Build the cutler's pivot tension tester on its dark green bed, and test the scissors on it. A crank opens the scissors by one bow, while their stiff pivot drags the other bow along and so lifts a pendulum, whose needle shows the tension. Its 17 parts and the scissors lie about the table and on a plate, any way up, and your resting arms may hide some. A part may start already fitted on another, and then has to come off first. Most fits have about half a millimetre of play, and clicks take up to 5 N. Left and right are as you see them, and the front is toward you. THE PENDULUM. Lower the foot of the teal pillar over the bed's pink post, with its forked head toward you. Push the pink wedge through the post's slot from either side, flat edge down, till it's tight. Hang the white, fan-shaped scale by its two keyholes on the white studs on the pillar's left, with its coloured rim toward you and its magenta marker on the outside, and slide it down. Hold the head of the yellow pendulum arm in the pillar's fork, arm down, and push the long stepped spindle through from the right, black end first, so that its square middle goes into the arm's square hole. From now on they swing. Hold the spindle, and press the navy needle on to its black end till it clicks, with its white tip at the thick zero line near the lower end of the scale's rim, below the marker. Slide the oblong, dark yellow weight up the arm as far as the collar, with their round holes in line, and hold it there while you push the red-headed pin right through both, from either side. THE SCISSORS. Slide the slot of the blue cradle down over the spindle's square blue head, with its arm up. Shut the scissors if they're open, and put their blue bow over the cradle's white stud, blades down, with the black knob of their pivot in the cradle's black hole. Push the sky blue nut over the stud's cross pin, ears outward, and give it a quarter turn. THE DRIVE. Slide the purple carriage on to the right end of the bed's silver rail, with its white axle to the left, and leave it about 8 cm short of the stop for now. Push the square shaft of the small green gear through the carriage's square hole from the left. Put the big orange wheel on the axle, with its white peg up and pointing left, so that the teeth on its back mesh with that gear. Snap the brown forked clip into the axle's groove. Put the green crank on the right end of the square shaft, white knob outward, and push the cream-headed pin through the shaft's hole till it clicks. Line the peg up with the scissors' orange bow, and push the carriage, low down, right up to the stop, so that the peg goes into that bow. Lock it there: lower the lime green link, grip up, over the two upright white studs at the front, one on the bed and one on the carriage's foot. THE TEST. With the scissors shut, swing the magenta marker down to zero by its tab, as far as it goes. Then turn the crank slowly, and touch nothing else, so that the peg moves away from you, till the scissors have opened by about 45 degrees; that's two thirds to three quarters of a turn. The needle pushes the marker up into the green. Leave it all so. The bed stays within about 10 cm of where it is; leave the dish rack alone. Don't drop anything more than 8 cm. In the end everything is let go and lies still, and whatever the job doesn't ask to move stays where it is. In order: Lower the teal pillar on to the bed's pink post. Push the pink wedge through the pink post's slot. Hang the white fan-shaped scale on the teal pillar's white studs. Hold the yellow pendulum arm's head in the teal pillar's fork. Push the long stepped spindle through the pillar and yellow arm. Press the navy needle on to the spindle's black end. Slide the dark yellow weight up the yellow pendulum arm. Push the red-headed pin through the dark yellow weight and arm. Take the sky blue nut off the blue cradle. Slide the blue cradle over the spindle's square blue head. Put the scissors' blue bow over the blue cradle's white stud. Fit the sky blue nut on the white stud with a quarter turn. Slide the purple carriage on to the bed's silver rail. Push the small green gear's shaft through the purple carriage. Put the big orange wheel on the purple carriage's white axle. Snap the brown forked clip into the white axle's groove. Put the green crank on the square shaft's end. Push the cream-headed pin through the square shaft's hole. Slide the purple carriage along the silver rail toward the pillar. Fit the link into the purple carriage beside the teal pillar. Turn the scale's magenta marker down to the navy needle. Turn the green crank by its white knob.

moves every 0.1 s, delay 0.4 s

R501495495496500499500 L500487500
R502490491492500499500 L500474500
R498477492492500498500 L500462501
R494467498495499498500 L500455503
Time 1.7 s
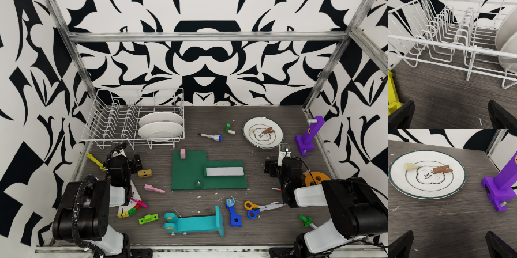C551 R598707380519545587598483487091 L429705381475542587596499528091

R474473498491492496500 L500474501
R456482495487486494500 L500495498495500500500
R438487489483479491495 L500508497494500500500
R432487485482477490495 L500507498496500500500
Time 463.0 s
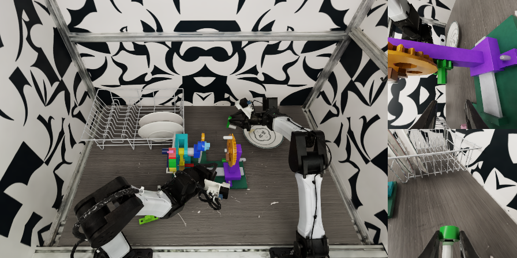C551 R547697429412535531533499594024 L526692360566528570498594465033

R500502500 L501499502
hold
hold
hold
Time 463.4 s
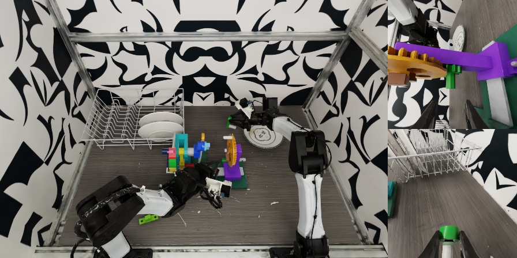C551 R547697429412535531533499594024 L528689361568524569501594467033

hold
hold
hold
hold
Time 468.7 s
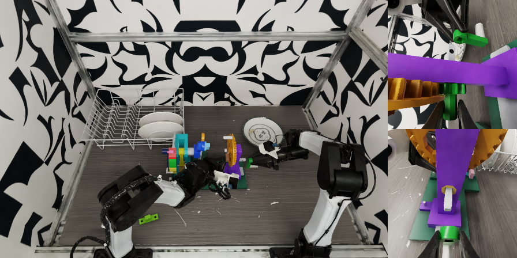C551 R562694370408539501496487599024 L535692369568524570502594466016

hold
hold
hold
hold
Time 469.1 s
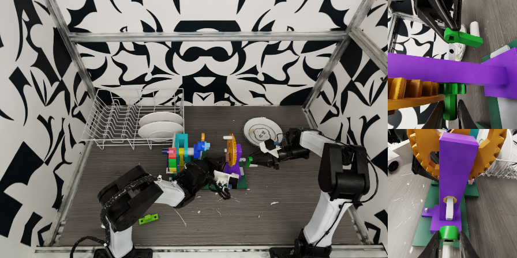C551 R561691369407536501497489599024 L535692369568524570502594466016

hold
R499499501
R497499501
R494499501
R491499501
R493500501
R496502500
R499503500
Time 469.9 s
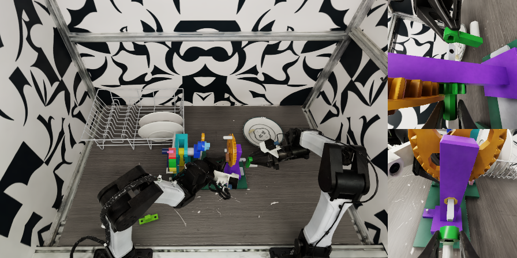C551 R560691369407536500496489599024 L535692369568524570502594466016

R500504500
R500503499
R500503499
R500503499
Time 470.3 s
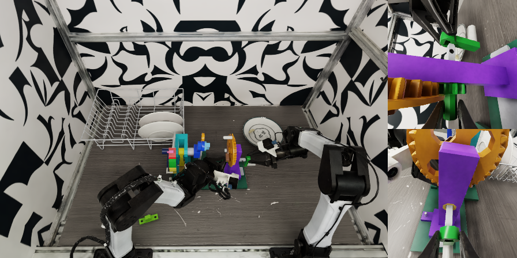C551 R559690369407536500496488599024 L535692369568524570502594466016

hold
hold
hold
hold
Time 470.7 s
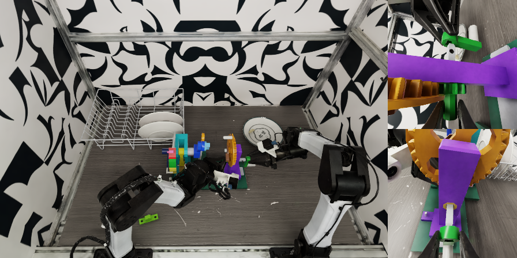C551 R559691369407536500496488599024 L535692369568524570502594466016

hold
hold
R499500500
R498500500499501500490
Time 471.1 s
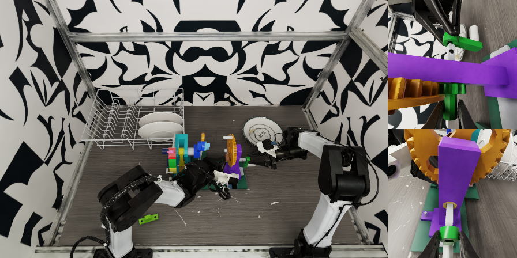C551 R559691369407536501496488599024 L535692369568524570502594466016

R495500500
R492500500
R493500501
R492500501
R492500501
R493500501
R492500501
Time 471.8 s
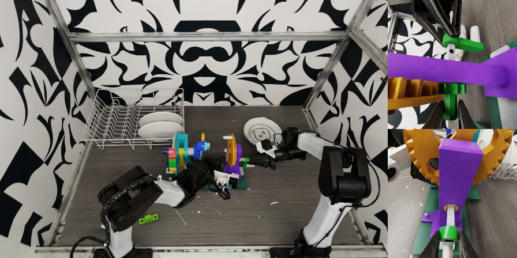C551 R557691369407536501497489599024 L535692369568524570502594466016

R491500501
R492500501
R492500501
R492500501
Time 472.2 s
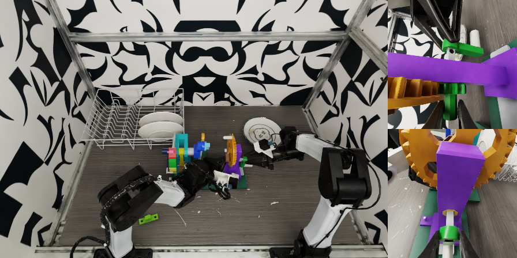C551 R555691369407536501497489599024 L535692369568524570502594466016

R493500501
R492500501
R491500501
R492500501
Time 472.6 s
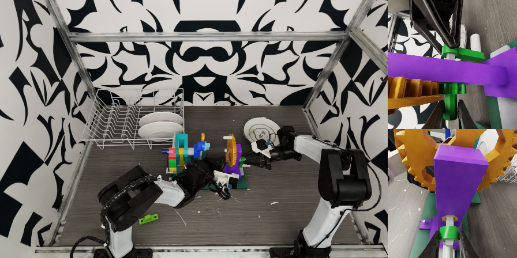C551 R553691369407536501497489599024 L535692369568524570502594466016

R493499500501499501490
R493498499501498502490
R492496498501498502490
R491495497501497503490
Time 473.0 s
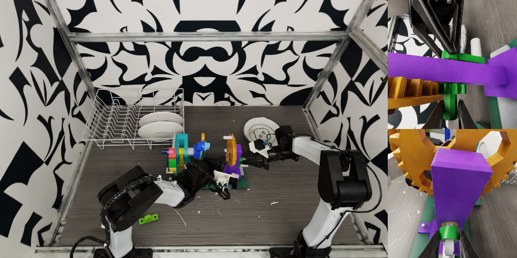C551 R551691368407536501497489599024 L535692369568524570502594466016

R489494496501497504490
R500500500500500500490
hold
hold
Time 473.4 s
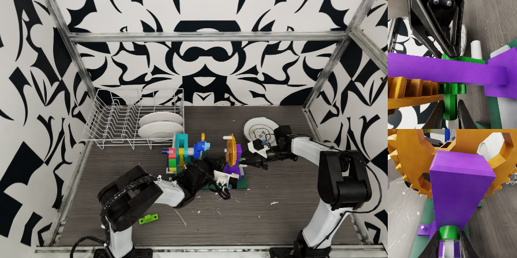C551 R550691368407536501497489599024 L535692369568524570502594466016

hold
R499500500500500500519
R499500500500500500519
R500500500500500500515
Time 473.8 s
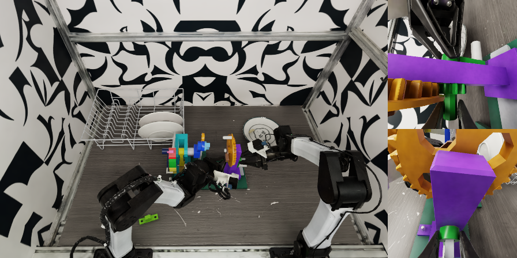C551 R550691368407536501497489599024 L535692369568524570502594466016

hold
hold
hold
hold
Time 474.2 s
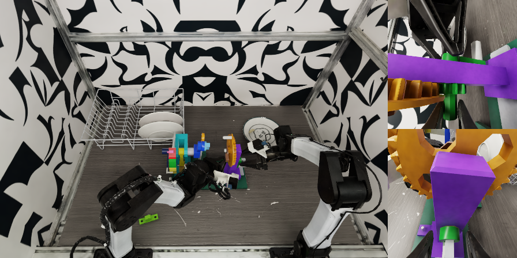C551 R550691368406535501497489599041 L535692369568524570502594466016

hold
hold
hold
L500500500500500500519
L500500500500500500519
L500500500500500500515
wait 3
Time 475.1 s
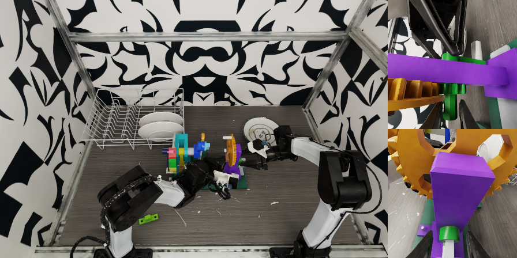C551 R550691368406535501497489599041 L535692369568524570502594466026

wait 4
R511496494498498499500 L491498492
R523492488497497499500 L482495484499499500500
R532491496496499495500 L475496475498498500500
R539496507496502491500 L474494472497496499500
R535505518493509482500 L475502467492493499500
R532512526492515474500 L474511463487491500500
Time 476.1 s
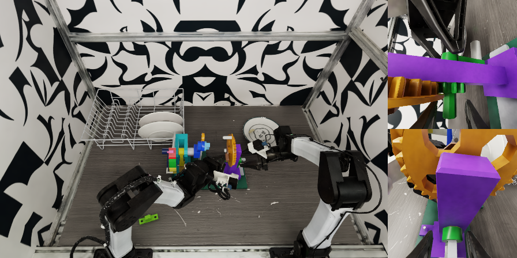C551 R550690367407536500496490599041 L534692368567525570501594466033

R529511533491525472495 L467517452482486500500
R530503543495534471495 L461521444478483500500
R529496549497544476494 L454522436476479499500
R528497551496552480500 L448523435474475499500
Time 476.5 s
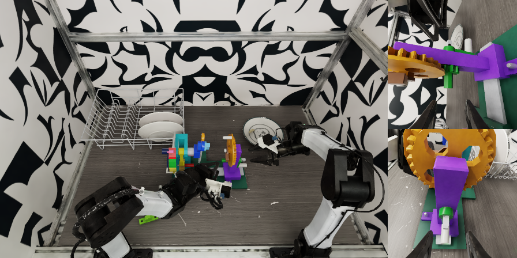C551 R560686370410543503499491600041 L527690358567526570503593463034

R525503548494557489500 L444523437473472498505
R524505549494561494500 L440523440472470497505
R524506547495563501500 L440522446470467496505
R522503547497564504500 L443514452469466494500
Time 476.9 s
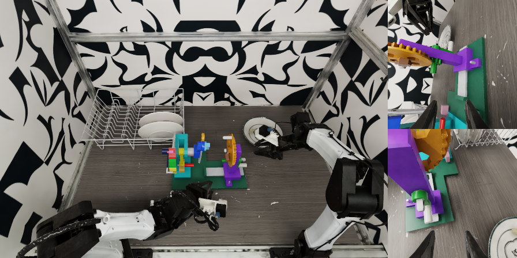C551 R567686379428565524526494596036 L519690336563536569510584447034

R521502546499564508495 L448507462468463492500
R520502545500564510495 L450506467466461492500
R520505543501564511495 L453508478466460494500
R520512541500565511500 L457510485466461496500
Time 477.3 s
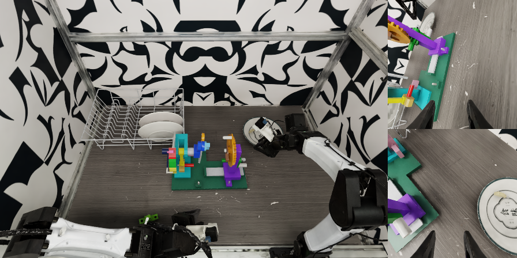C551 R570690387452575547571501571035 L509693311556553564525562426039

R518518540500564511500 L458514496466461498506
R517516541502564509500 L459515501466461499506
R515509543505560506500 L460514512467460499505
R514508540506556504500 L462512516468461500500
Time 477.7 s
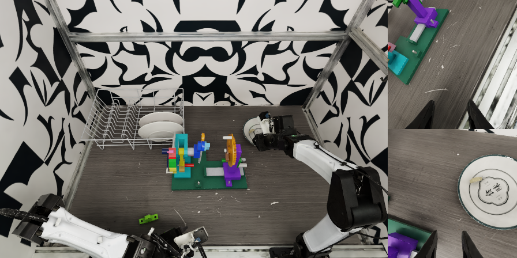C551 R572695395481577561598512516029 L498694298542572555556526422040

R513509534506549501500 L462513522471462501500
R513512528505543498500 L462515523474463502500
R512512523505537496500 L463515520478467503500
R512511521505533494500 L465516517481471504500
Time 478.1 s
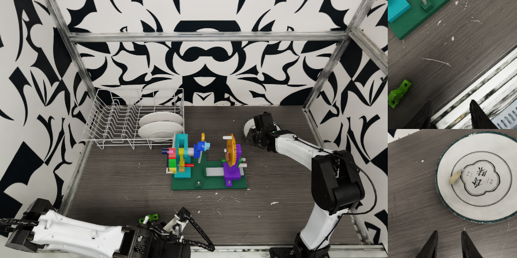C551 R572701403504580560593518469029 L489697301528586544582502443046

R512510519505529493500 L464517512483474506500
R511509518505527492500 L463519511483474507500
R508509519506522492500 L462519506485476507500
R505509521506518492500 L463518503486477508500
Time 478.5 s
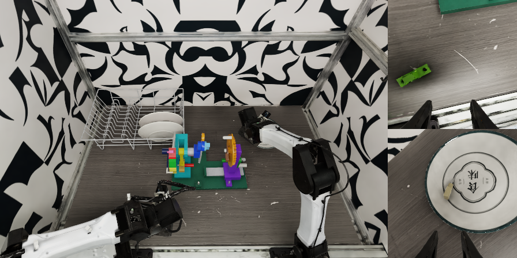C551 R571705412524579556576520438029 L477700312514594531599489488046

R506507515505513493500 L475513497490487506500
R509504510504509493500 L484509493492495505500
R511502504503506493500 L491506490494500504500
R510501505503505494500 L493505490495501504500
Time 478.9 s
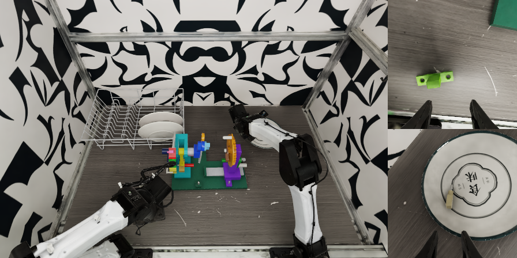C551 R569707417537578551562520424029 L467705319503598521597493523046

R509501507504504494500 L492505491495501504500
R509501507504504494500 L492505491495501504500
R508501507504503495500 L493505492496501504500
R506500506503503496500 L494504494497501503500
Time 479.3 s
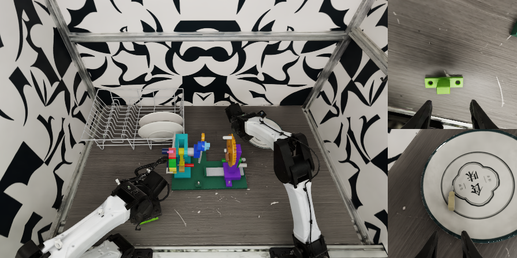C551 R569709418541577549557520421029 L464707320500599516595495531046

R503499505503502498500 L496502496498500502500
R502497504 L498500499
R501498502
hold
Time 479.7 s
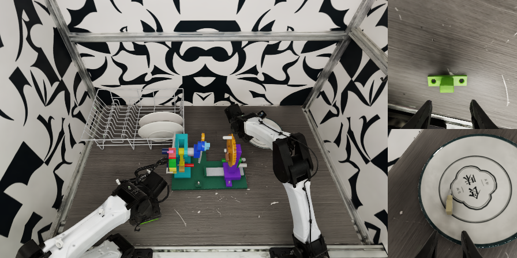C551 R571710419545574549556519419029 L462708318497599513595499531046

hold
hold
hold
hold
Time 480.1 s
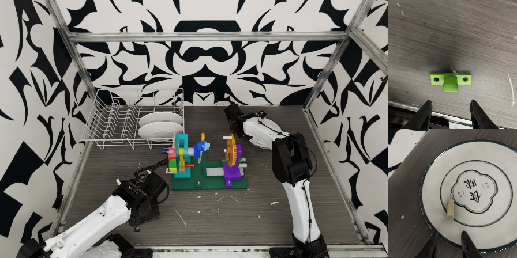C551 R571709420547573550555520419029 L462708318496599512595500530046

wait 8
R503506503496499498500
R506512507493498497500
R508517511495498497500
R513523511496498498500
R517525508496500498500
R517525509497500499500
R511519506
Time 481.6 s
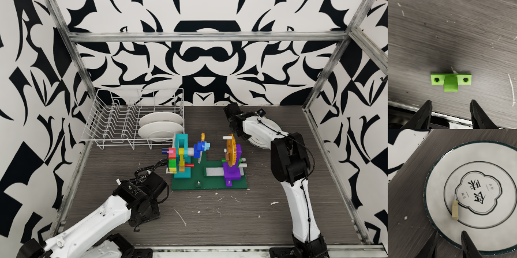C551 R571709423547573550556520420029 L462708318496599512595500531046

R506511505
R502504503
R501502503
R501503502
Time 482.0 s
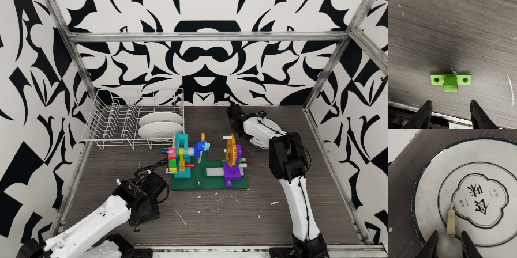C551 R575716425549573547556515419029 L462708318496599512595500531046

R501503502
R501503501
R502502501
R502502501
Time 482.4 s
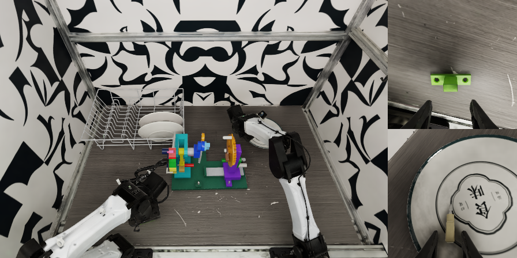C551 R576717425548574547556515419029 L462708318496599512595500531046

R501502500
hold
hold
hold
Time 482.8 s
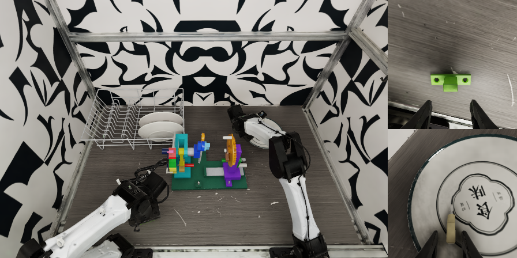C551 R576717426548574548557515419029 L462708318496599512595500531046

R499499500500500500472
R500499500500500500472
R499499500500500500490
R500500499500500500492
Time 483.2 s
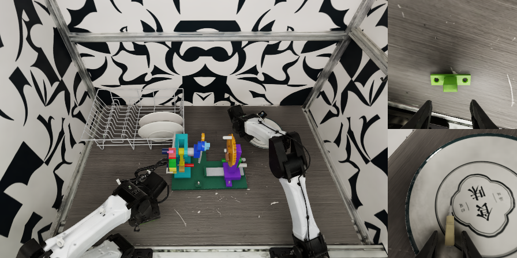C551 R576718426548574547557515419029 L462708318496599512595500531046

R500500499500500500492
R500500499500500500492
hold
hold
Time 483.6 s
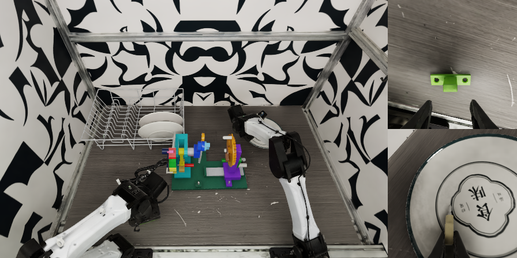C551 R576718426548574547557515419009 L462708318496599512595500531046

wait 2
R501489497498499499492
R501478494496499499492
R499463497497496498492
R497448504500493498492
R494427504504486496492
R492408501507480495492
R493400481510476495492
R494403464512475495492
R497427444510476494492
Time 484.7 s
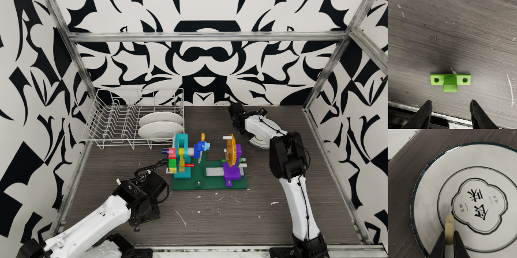C551 R576713426548575546560510421009 L462708318496599512595500531046

R494445438510477495492
R492465438508480495492
R493476441507482496492
R494481446508484497492
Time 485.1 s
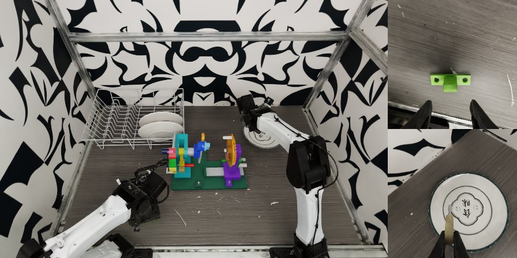C551 R577689417541570559575510435009 L462708318496599512595500531046

R495485447508486497492
R494488443508486497492
R494491440509486497492
R493496434510486496492
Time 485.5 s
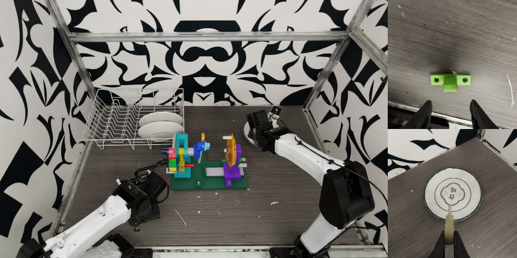C551 R578681391532565569588506453009 L462708318496599512595500531046

R492500433511486496492
R480503441513485497492
R471507449514484498492
R459511468513483498492
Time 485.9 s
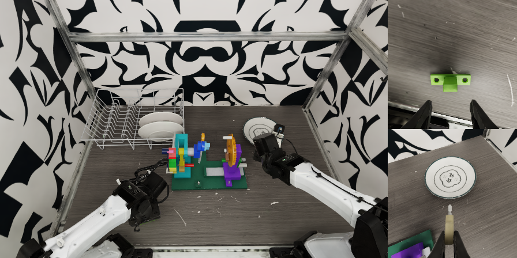C551 R576682370522562576595505468009 L462708318496599512595500531046

R452512483512484500492
R456507500510488501492
R461503509509490501492
R479497518507496501492
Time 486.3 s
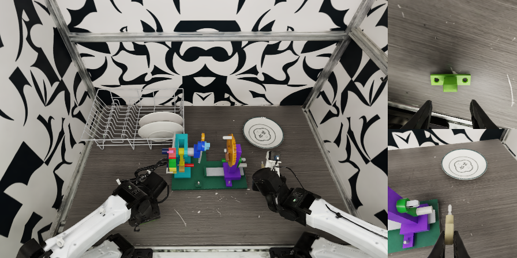C551 R567687352507555583599502490009 L462708318496599512595500531046

R491495522505499501492
R497493517504500502492
R497491511503500503492
R493489505503499504492
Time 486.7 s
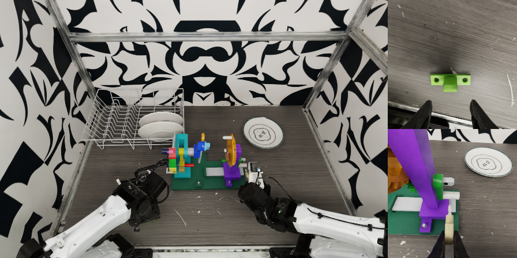C551 R555694350497552586600497505009 L462708318496599512595500531046

R494490504503499504492
R494491504503499504492
R494491504503499504492
R496492503502500503492
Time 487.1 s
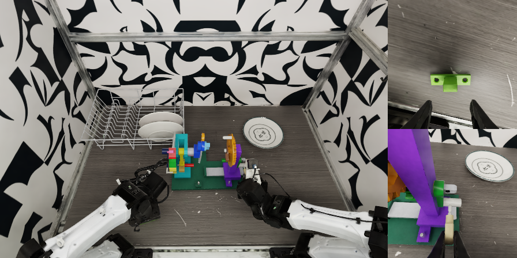C551 R555695353499550586600495505009 L462708318496599512595500531046

R497494502
R498495501
R499496501
hold
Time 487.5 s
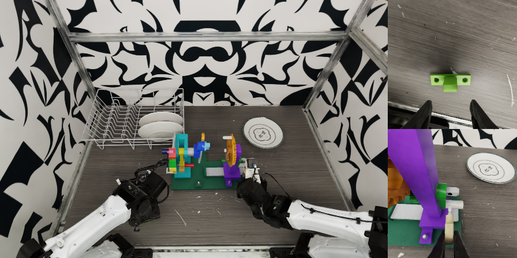C551 R554694354497549587600496505009 L462708318496599512595500531046

hold
hold
R501499501
R502500502499501500492
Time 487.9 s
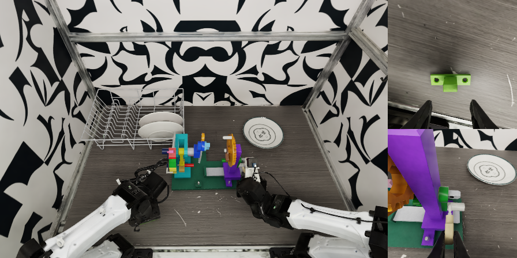C551 R553692354497548587600498505009 L462708318496599512595500531046

R502500505
R501500508
R500502507
R499504504
R498505501
R498504500
R499504500
R499504500
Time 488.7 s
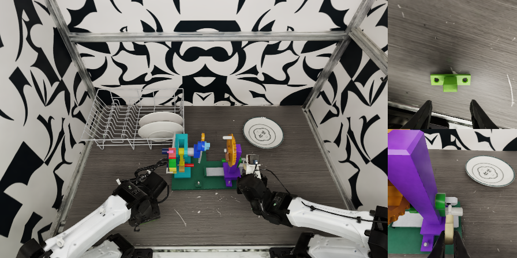C551 R554691357498548588600499503009 L462708318496599512595500531046

R499503500
R500502500
hold
hold
hold
